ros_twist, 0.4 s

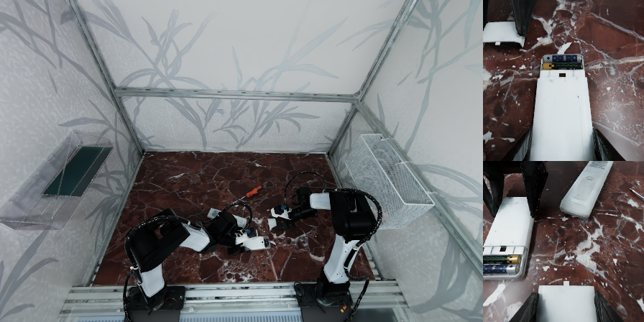R 278 -152 29, -7 81 -58, 100 8 -1, 51. L 191 -31 17, 8 -75 -65, -100 -9 -2, 52. Camera -117 42 894, 66 -5 -75, -2 -100 5

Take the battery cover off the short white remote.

right_twist: {linear: {x: 0.000, y: 0.001, z: -0.016}, angular: {x: 0.00, y: 0.01, z: 0.00}}
right_gripper: {position: 0.041}
left_twist: {linear: {x: 0.000, y: 0.000, z: 0.000}, angular: {x: 0.00, y: -0.01, z: 0.00}}
left_gripper: {position: 0.042}
